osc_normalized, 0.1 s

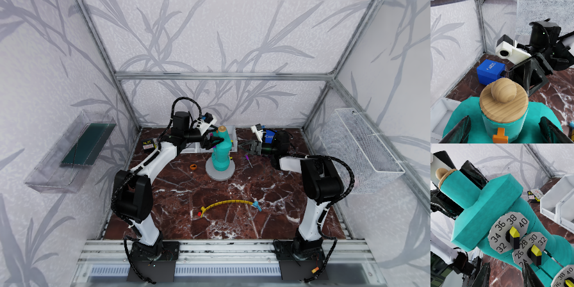R 410 -73 219, 12 99 0, 69 -8 -72, 30. L 415 36 297, 29 -92 -26, -95 -30 2, 64. Camera -120 57 887, 63 -1 -77, 0 -100 1

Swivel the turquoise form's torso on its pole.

[0.000, 0.000, 0.000, 0.000, 0.000, 0.000, 0.34, 0.007, -0.015, -0.005, 0.000, 0.000, 0.000, -0.42]
